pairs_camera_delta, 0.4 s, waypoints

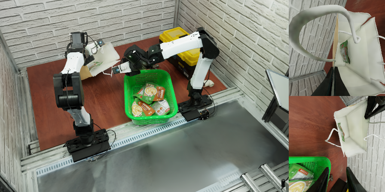R -108 -154 1287, -61 0 79, -25 -95 -19, 39. L -306 -223 1299, -5 -17 98, 54 82 17, 2. Camera 1025, 0 -70 -71

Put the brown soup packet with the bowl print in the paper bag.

R: position x=+144 y=+74 z=-10 rotation rx=-8.3 ry=+25.0 rz=+13.8 grip=+1 | L: position x=+0 y=+0 z=+0 grip=-2
